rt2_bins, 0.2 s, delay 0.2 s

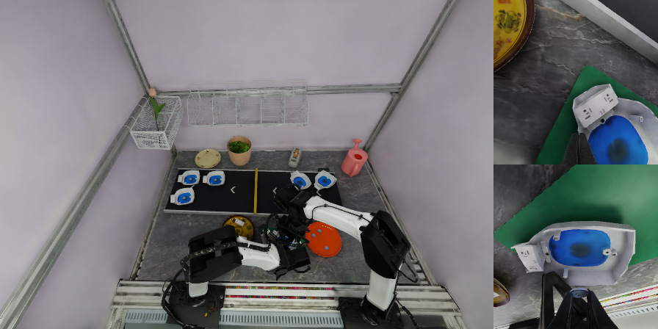R 210 -16 66, -21 18 -96, -56 -83 -4, 14. L 200 30 28, 64 7 -77, 44 -86 28, 2. Camera -100 89 894, 64 8 -76, 9 -100 -3

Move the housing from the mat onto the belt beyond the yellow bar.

0 127 127 120 127 129 128 225 128 128 128 128 128 128 255
